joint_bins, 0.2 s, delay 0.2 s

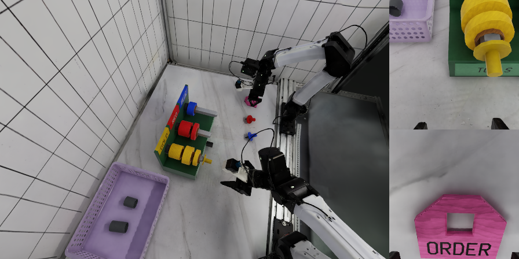R joints -17 80 44 -56 0 -13, 191 -363 34, -4 1 -100, -6 -100 0, 92. L joints -52 65 40 -24 -39 -36, 264 139 150, 81 -2 -59, -2 -100 0, 49. Camera 317 346 798, 15 -48 -86, -96 -28 -1

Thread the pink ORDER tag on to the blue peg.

126 130 125 132 128 125 254 128 128 128 128 128 128 137
